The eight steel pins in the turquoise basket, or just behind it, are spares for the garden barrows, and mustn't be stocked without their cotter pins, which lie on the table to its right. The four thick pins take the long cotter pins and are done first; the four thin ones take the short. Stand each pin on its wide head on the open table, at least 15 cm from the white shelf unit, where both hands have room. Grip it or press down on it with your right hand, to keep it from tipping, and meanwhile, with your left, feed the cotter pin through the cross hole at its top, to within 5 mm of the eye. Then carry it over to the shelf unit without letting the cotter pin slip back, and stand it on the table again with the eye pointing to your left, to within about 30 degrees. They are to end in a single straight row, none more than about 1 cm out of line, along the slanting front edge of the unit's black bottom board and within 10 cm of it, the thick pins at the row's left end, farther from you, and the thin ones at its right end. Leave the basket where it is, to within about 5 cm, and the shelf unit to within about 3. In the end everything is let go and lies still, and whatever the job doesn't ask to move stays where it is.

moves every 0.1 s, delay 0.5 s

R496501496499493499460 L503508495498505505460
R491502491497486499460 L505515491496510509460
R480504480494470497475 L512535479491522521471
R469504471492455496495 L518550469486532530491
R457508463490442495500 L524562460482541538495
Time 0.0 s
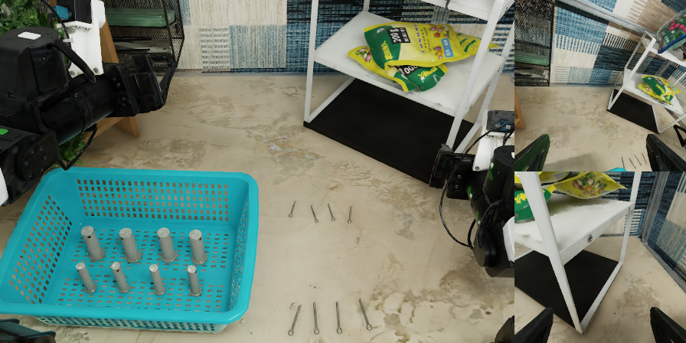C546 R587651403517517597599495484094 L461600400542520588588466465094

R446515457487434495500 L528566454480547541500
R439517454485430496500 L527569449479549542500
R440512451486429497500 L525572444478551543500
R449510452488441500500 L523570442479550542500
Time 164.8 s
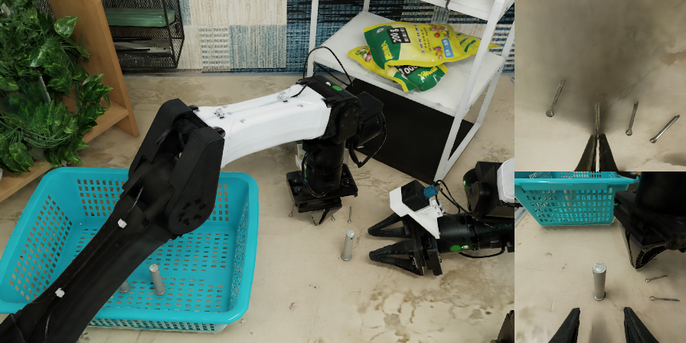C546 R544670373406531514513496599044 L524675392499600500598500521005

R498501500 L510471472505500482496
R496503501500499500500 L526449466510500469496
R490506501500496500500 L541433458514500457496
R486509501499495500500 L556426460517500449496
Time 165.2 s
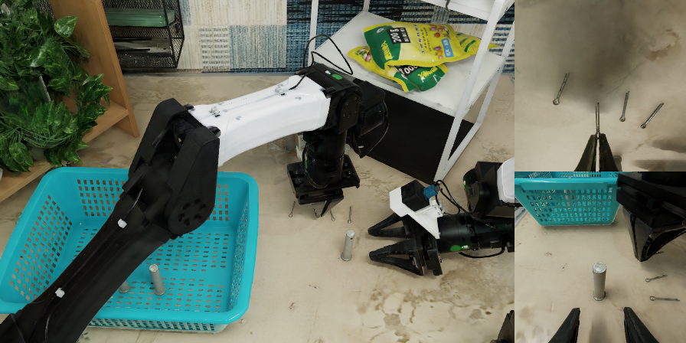C546 R544670373406532514513496599044 L524672391499600500598500521005

R482510501500493500500 L558446461516499447496
R481509502500493500500 L555466462514499448496
R482508502501493500486 L550486470512498453496
R484507502501494500486 L548492479511499456496
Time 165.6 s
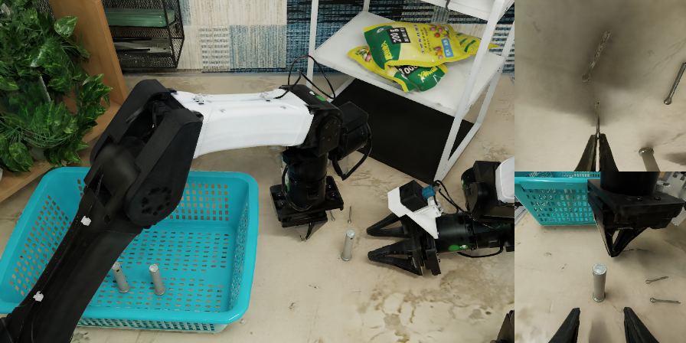C546 R542670373406532512511495599044 L519670378510599499597490520005

R489504502501496500492 L544482497510498463496
R493503502 L539471510509498469496
R497501502 L534465516508499476496
R499501502 L525471514505500483496
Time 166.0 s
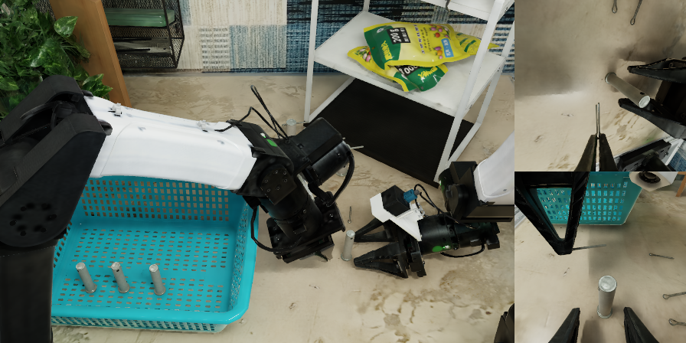C546 R536674373405532503502496600037 L525666360547588508586452516005

L515481508503500489496
L510487504501500493496
L509489502501500494496
L508491501500501495496
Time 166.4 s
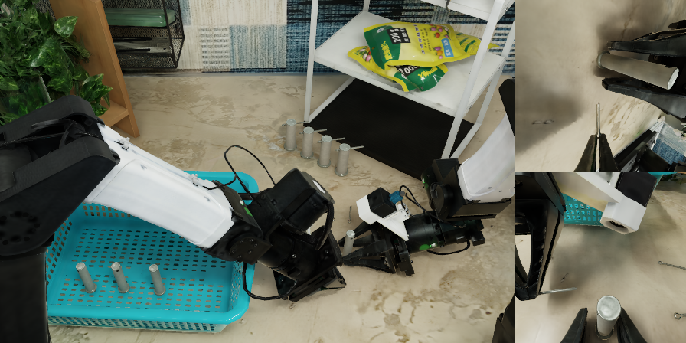C546 R533675373405532499497495600030 L531668357565575512574434515005

R500501500499500500470 L508491501500501496496
R500500499499500500470 L506492501500500496496
R500500499499500500488 L505494501
R500500499499500500488 L504495502
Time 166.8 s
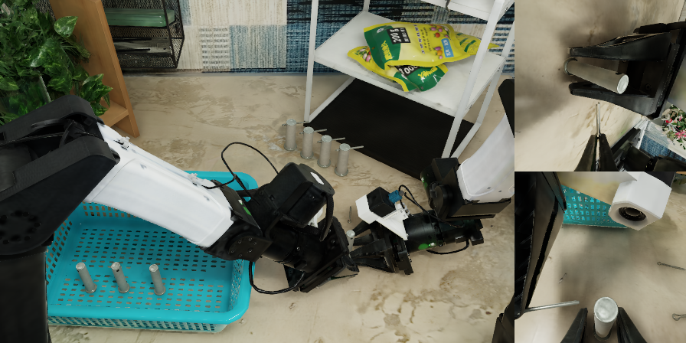C546 R532675374405532500498495600030 L534665359571569515568428513005

R500500499499500500488 L503497501
L501498501
hold
hold
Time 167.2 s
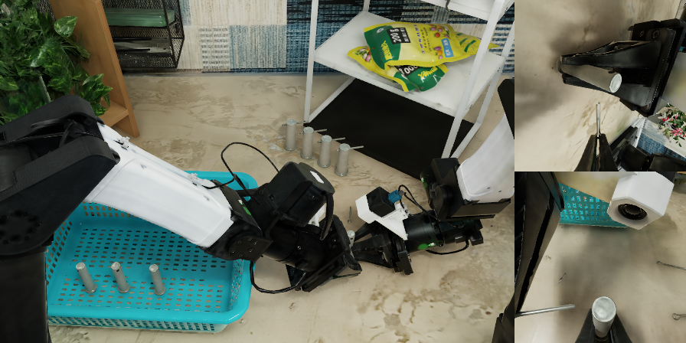C546 R532675374405532500498495600013 L535664359572568514566426513005

hold
R500501499
R500502499
R500502499
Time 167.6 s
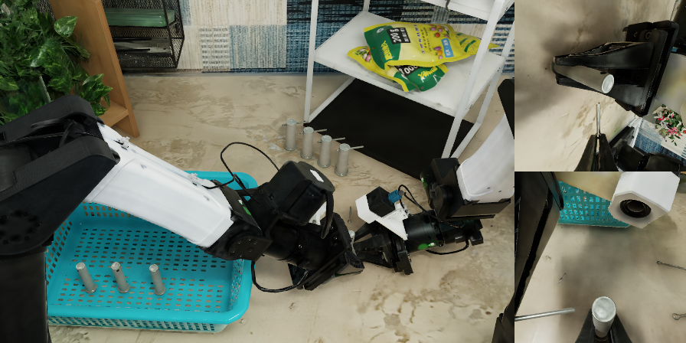C546 R532675374405532500498495600013 L536663360573566514565425513005

R500503499
R500503499
R500503499
R501503500
R501503500
R501503500
R501503500
R501503500
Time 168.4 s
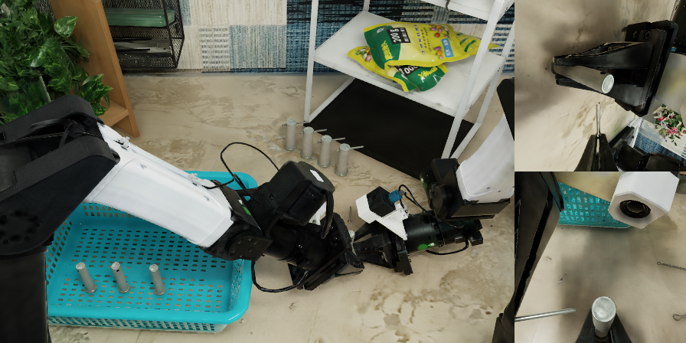C546 R532675374405531499498496600013 L536663360573566514565425513005

R501503500
R501503500
R501503500 L501500502
R501503500 L501499505
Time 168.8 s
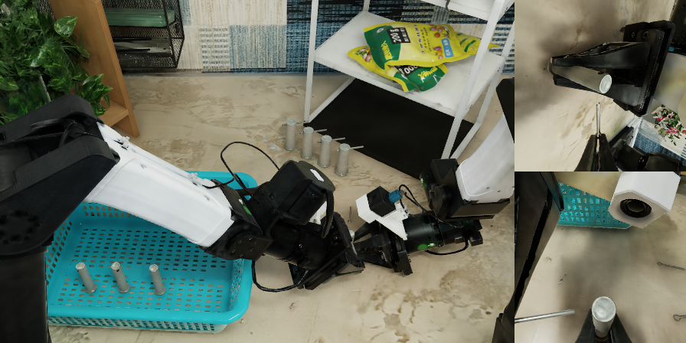C546 R532675374405530499498496600013 L536662360574566515565425513005

R501503500 L501499505
R501503500 L499502503
R501503500 L498505499
R501503500 L498507498
R501503500 L498506498
R501503500 L498506498
R501503500 L499505498
R501503500 L499503499
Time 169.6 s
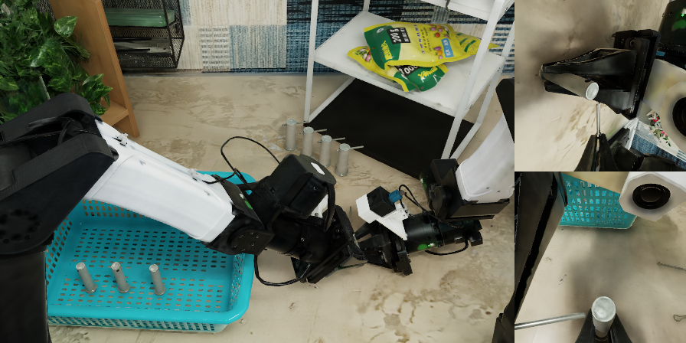C546 R532675374405530499498496600013 L537661361574565516564424513005

R501503500 L499502499
R501503500
R501503500
R501503500
